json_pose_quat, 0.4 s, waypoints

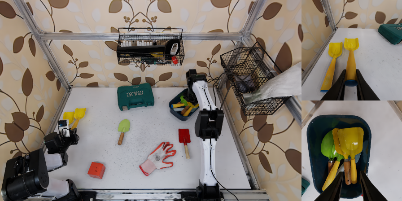R 515 -315 103, 21 -16 -96, -69 -73 -3, 39. L 335 387 75, 91 4 -41, 5 -100 0, 24. Camera -132 -63 889, 64 1 -76, 0 -100 -1
{"right": {"position": [0.515, -0.315, 0.103], "rotation": [0.036, 0.920, -0.369, 0.130], "gripper": 0.039}, "left": {"position": [0.335, 0.387, 0.075], "rotation": [0.013, -0.839, -0.021, -0.544], "gripper": 0.024}}

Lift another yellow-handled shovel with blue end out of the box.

{"right": {"position": [0.513, -0.316, 0.090], "rotation": [0.032, 0.923, -0.365, 0.115], "gripper": 0.040}, "left": {"position": [0.334, 0.385, 0.075], "rotation": [0.010, -0.840, -0.020, -0.542], "gripper": 0.000}}
